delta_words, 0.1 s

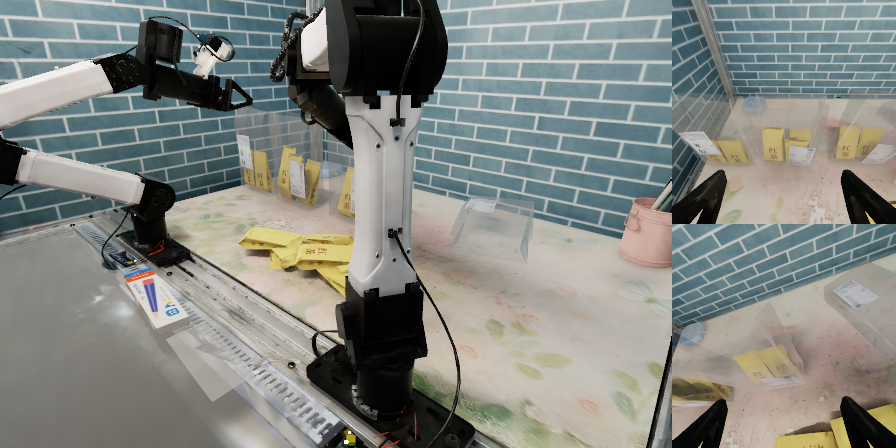R 46 139 795, 53 52 68, 62 31 -72, 86. L -226 86 933, 65 27 71, 74 0 -68, 88. Camera 377, 0 39 92, 100 0 0

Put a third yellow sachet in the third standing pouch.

R left 11 down 40 near 38 tipnear 7 cw 2 tipleft 14 open 1 L right 0 open 1
